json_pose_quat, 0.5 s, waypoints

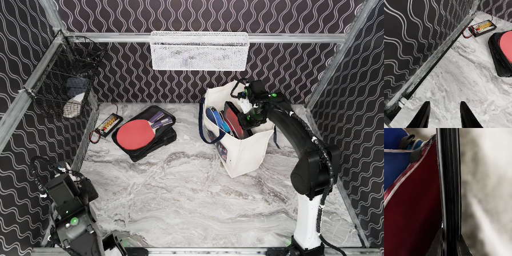R 474 -164 166, 37 11 -92, 32 -95 2, 15. L 185 429 195, 66 43 -62, 55 -83 0, 39. Camera -119 61 888, 62 -1 -78, 0 -100 1
{"right": {"position": [0.474, -0.164, 0.166], "rotation": [0.023, -0.967, -0.162, -0.197], "gripper": 0.015}, "left": {"position": [0.185, 0.429, 0.195], "rotation": [0.124, -0.861, -0.259, -0.420], "gripper": 0.039}}

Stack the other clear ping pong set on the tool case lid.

{"right": {"position": [0.457, -0.160, 0.311], "rotation": [0.049, -0.936, -0.155, -0.311], "gripper": 0.000}, "left": {"gripper": 0.040}}
